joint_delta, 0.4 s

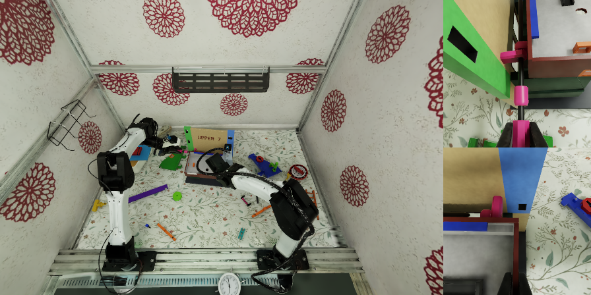R joints 42 99 67 -25 34 39, 374 -93 135, 74 -10 -66, -13 -99 1, 4. L joints -2 135 118 -67 53 98, 474 156 130, 5 -80 -60, -96 12 -24, 14. Camera -130 -64 879, 64 0 -77, -1 -100 0

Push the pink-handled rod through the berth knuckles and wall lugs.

R500500500500500500496 L491489492509482495486
